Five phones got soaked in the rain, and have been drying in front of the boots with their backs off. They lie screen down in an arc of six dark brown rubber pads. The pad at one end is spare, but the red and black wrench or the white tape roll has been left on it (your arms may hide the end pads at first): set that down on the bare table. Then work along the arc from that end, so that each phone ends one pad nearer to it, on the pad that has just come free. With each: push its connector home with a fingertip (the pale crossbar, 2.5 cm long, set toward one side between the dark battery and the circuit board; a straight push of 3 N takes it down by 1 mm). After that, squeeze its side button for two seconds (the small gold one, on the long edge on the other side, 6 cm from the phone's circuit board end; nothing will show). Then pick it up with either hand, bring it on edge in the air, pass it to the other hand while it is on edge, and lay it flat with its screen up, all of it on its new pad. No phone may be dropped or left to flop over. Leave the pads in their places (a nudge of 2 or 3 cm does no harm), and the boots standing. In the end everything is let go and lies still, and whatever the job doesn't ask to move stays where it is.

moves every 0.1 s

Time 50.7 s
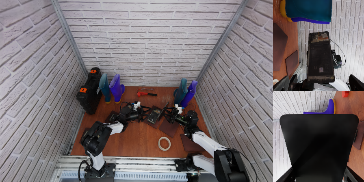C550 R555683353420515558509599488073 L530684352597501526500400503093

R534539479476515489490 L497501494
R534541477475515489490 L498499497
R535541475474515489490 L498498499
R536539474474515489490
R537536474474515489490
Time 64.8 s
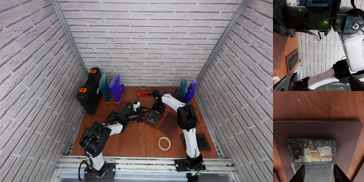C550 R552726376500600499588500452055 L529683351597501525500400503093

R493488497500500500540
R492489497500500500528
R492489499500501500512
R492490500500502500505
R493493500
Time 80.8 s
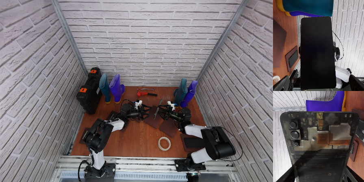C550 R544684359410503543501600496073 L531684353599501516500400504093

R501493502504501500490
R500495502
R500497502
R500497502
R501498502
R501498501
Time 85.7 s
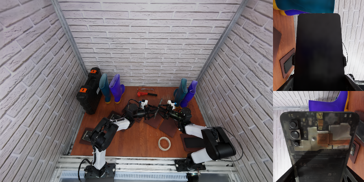C550 R544683360410502543501600499073 L543683354599500517500400504073

hold
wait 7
R500501500499500500521
R500501500500500500521
R500501500500500500516
R500502500 L500497500
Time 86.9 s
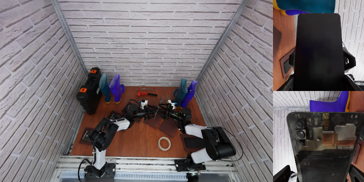C550 R544682360410501543501600500092 L543683354598500517499400505073

R500503500 L500497500
R500504500 L500497500
R507504496 L500497500
R514504493 L500497500
R527506490500502495500 L500497500
R537507489501503490500 L500497500
R538510489502503486500 L502500499503500503490
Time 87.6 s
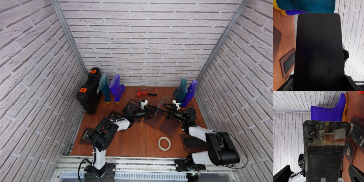C550 R552681360412502548503600502092 L543683354598500517499400505073

R534516490500502484500 L505503498504499505490
R530523492497501483500 L512511497507498511490
R528523494497500483500 L518516495509497517490
R529518496498500482500 L522518494512497521490
R529517495499500482500 L522516495514497524490
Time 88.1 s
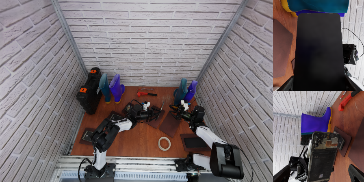C550 R569684360419519556526597504092 L548691352597515520516401497073

R530517494498499481500 L519515497515497525490
R531518492498499480500 L516515498516497526490
R534518492497498478500 L515516497516498527490
R536520492496498477500 L514518497516499527490
R539523493495497476500 L513520497515499527490
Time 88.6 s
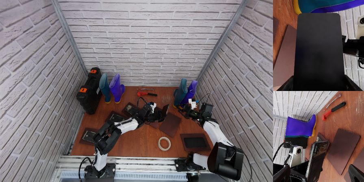C550 R583685362428536560548587506092 L556697351590537525542411482073

R540526492494497476500 L511523498513500527490
R529524491493496481500 L506525499509500523490
R529522491493495482500 L504529499508500523490
R532520492493494482500 L504530498508500523490
R531517493494495483500 L506525498507501521490
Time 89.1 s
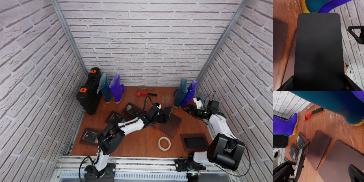C550 R598690363440555558570572504092 L560702350578554532562428469073

R535516493494495483500 L508522496508502521490
R534517492493493483500 L507521496508502521490
R531516494493493486500 L505520497508501520490
R526515493493493488500 L505524497509502522490
R519513491494493491500 L506527496510503525490
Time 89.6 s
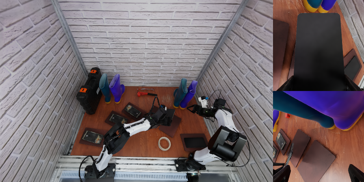C550 R614693364453570554585553506092 L566708349566566536575448459073

R509510491494495495500 L508529497511504528490
R503508492495496499500 L507531495512504530490
R497506492495497502500 L504532494512504531490
R496505493496498503500 L500533495511504531490
R496504494496499503500 L494527497508503525490
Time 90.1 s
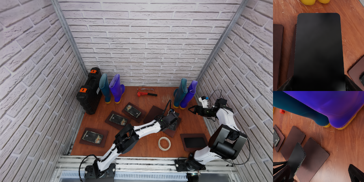C550 R617695364455573552587548508092 L573716348550576542582475448073

R497504495496499503500 L490526499506501520490
R497504495496499503500 L487523500504500516490
R498502497498500502500 L491520501503500513490
R498500498 L494518499503500511490
L495516498502500510490
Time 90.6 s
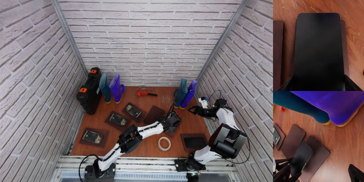C550 R617696363453573549586550507092 L573723348539580545583491445073

L495514497502500509490
L496514498502500508490
L495514498502500508490
L495513498502500508490
L495509499501499507490
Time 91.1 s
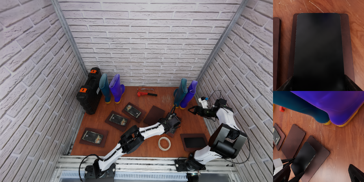C550 R617696363453573549586550507092 L573727347537581546582495443073

L495506499501499506490
L495504499500499505490
R498500499 L494505498500499505490
R498500499 L494505498500499505490
L494505498500499504490
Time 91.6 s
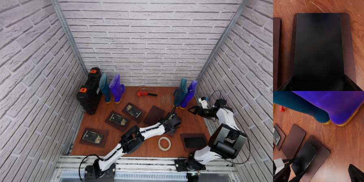C550 R616696362453573549586550507092 L573727347535581547582497444073

L496505498500499504490
L497504499
L498502500
hold
hold
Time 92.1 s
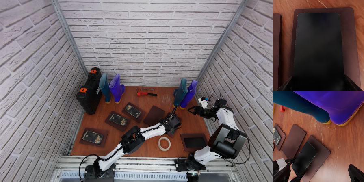C550 R616696362453573549586551506092 L572728347532582547583500444073

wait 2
L503501499
L505504498
L506507498
L507510497
L506511497
L505509499
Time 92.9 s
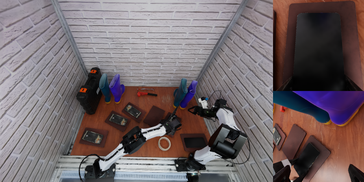C550 R616696362453573550586551507092 L572731346531583547582501443073

L505504501
L505502501500500497490
L504502501500500497514
L504502501500500497514
L503503500500500498511
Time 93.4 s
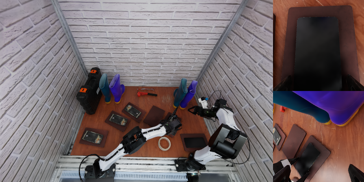C550 R616696362453573550586551507092 L574731346532582548582500443085

L500505499
L498507498
L497507497
L496500496
L495493494
L483483498496494499500
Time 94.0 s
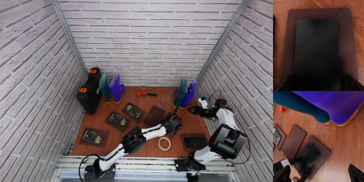C550 R616696362453573550586551507092 L574731347533581548583500444085

L471474502494488496500
L460469508493482492500
L457463515493478489500
L469467517495482489500
L470473520495481488500
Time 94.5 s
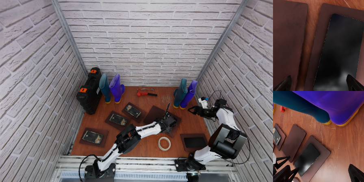C550 R616696362453573550586551507092 L561726349528583549592492462085

L469478517494481488500
L462480516493478487460
L461476519493477485460
L461474522494475484460
L462475522494475483460
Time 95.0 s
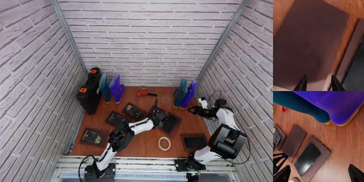C550 R616696362453573550586551507092 L545724355523584549597480490027

L463477520494476484462
L463480518493476484483
L463481519493476484500
L462482518494476484500
L462482518494476484500
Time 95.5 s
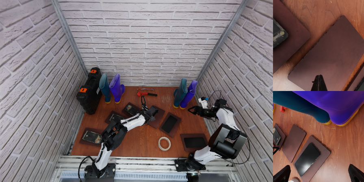C550 R616696362453573550586551507092 L528722363519584550591466523000

L461483517494477484500
L462483518494477484500
L462483518494477484500
L462484517494476485500
L463484516494477485500
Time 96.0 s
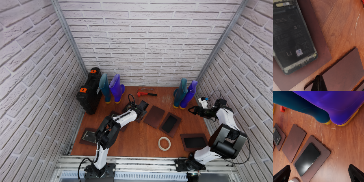C550 R616696362453573550586551507092 L512720371516585550573456552000

L462485515494477485500
L461486514494477485500
L461487512493477486500
L465488509494480487500
L473488505494484489500
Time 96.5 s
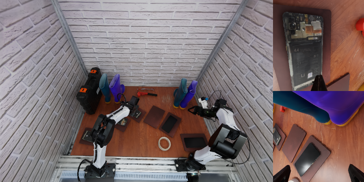C550 R616696362453573550586551507092 L498720378513586550550451571000

L479487503495487490500
L483487502496489491500
L485485502497491492500
L487484503498492493500
L489484502498493494500
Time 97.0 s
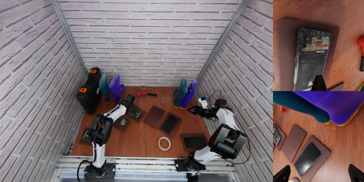C550 R616696362453573550586551507092 L491720380512587548534451580000

L492483502499495495500
L493483503499495495500
L492483503499495495500
L491484503499495495500
L492486502499496495500
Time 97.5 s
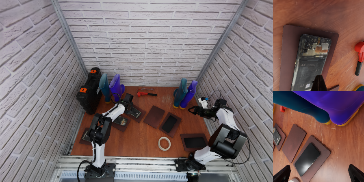C550 R616696362453573550586551507092 L488720382511587548527451583000

L495486500499498496500
L498486499500499497500
L500486499
L500486499
L500486499
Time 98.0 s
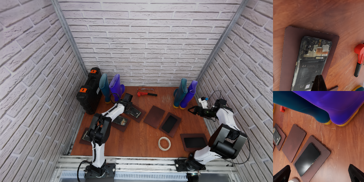C550 R616696362453573550586551507092 L487719382512587547525451584000

L500486499
L499488500
L499492500
L499498500
hold
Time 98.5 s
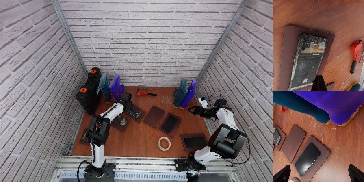C550 R616696362453573550586551507092 L487716382513587548524450583000

L500502500
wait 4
L500502500
hold
L500502500
L502506506
L504510512
L506521516501499501500
L505533516
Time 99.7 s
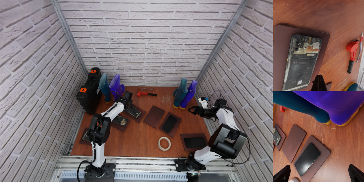C550 R616696362453573550586551507092 L488716385514586550523448582000

L504538513
L503531511
L502523510
L502518508
L501517507
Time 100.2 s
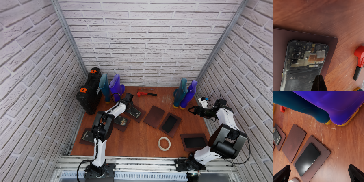C550 R616696362453573550586551507092 L489725388514586549523449583000

L500520504
L499522501
L498524499
L497525498
L497527496498499502500
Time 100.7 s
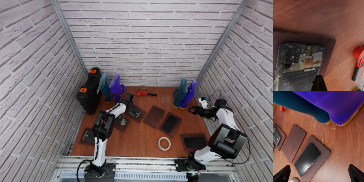C550 R616696362453573550586551507092 L490726390514585551523447582000

L497525495498499502500
L496523495498499503500
L497520496498499503500
L497519496498500503500
L496519495497500503500
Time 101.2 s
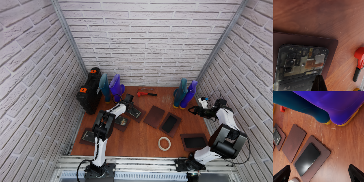C550 R616696362453573550586551507092 L490728390514585551523447582000

L496519495497499503500
L496517495497499503500
L497511496
L498506497
L499506497
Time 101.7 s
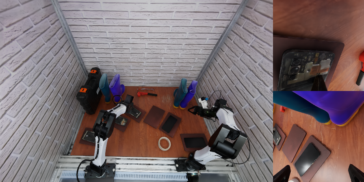C550 R616696362453573550586551507092 L490731389513585550523448582000

L498506497
L498506497
L498505497
L498505497
L498505497
L498505497
L498505497
L498505497
L499505497
L499495497
L499485497
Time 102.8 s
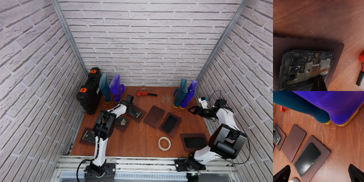C550 R616696362453573550586551507092 L489731389512585551523448582000

L500480496497502506540
L500476496495503511540
L500479494493504517540
L502486491491506521540
L503487491492508522540
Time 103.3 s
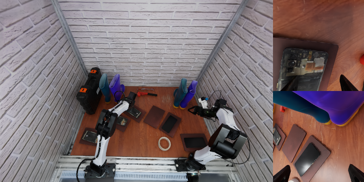C550 R616696362453573550586551507092 L489727391498589545531457585073

L501490488491509523529
L498492485490509524513
L496492485489508524505
L496492486489508525500
L495490487490509524500
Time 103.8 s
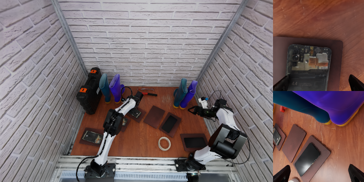C550 R616696362453573550586551507092 L490728388475590536548479585093

L495490488491509523500
L495491489491509522500
L497487494495506515500
L499480499499505508500
L500475501502503503500
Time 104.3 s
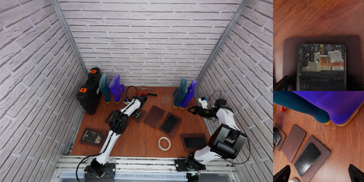C550 R616696362453573550586551507093 L488732384457586528556501583093

L502475504503502500500
L504476506504502498500
L506477508505502497500
L506480507504502497500
L505481506504501497500
